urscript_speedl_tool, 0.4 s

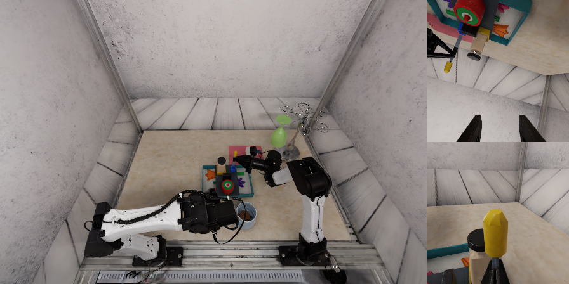R 117 743 554, -96 -1 28, 28 -6 96, 5. L -29 640 317, 0 58 82, -94 28 -20, 36. Camera 886, 0 74 67, 100 0 0

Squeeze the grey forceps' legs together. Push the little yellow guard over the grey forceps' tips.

speedl(in_tool([0.002, 0.001, -0.001, 0.00, 0.00, 0.00]), a=5) # right
rq_move(255) # right
speedl(in_tool([0.000, 0.000, 0.000, 0.00, 0.00, 0.00]), a=5) # left
rq_move(156) # left
